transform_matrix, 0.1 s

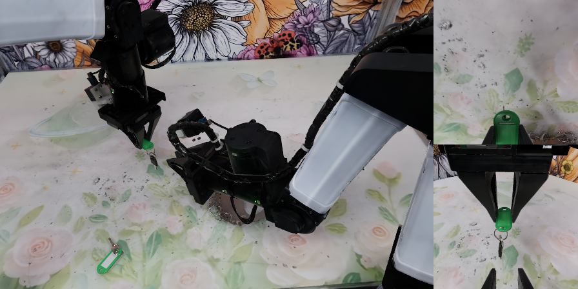R 253 18 89, 60 76 -25, 79 -61 1, 20. L 301 86 102, -1 0 -100, 79 -62 -1, 20. Camera -137 -39 512, 71 -3 -71, -6 -100 -2
right matrix: 0.147 0.789 0.596 0.253 0.201 -0.614 0.763 0.018 0.968 0.008 -0.249 0.089; gripper: 0.020
left matrix: 0.619 0.785 -0.013 0.301 0.786 -0.619 0.003 0.086 -0.005 -0.012 -1.000 0.102; gripper: 0.020

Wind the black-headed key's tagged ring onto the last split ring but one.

right matrix: 0.139 0.792 0.595 0.258 0.177 -0.611 0.772 0.027 0.974 -0.002 -0.225 0.093; gripper: 0.019
left matrix: 0.619 0.785 -0.013 0.301 0.786 -0.619 0.002 0.086 -0.006 -0.011 -1.000 0.102; gripper: 0.015
